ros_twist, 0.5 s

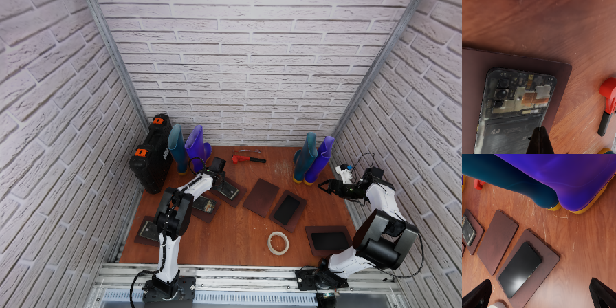R 335 -409 161, 54 43 -72, 0 -86 -51, 93. L 471 94 53, 47 -17 -87, 81 -30 50, 0. Camera -78 74 936, 64 -4 -77, -6 -100 1

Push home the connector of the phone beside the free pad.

right_twist: {linear: {x: 0.000, y: 0.000, z: 0.000}, angular: {x: 0.00, y: 0.00, z: 0.00}}
right_gripper: {position: 0.094}
left_twist: {linear: {x: 0.001, y: 0.000, z: -0.028}, angular: {x: 0.00, y: 0.00, z: 0.00}}
left_gripper: {position: 0.000}
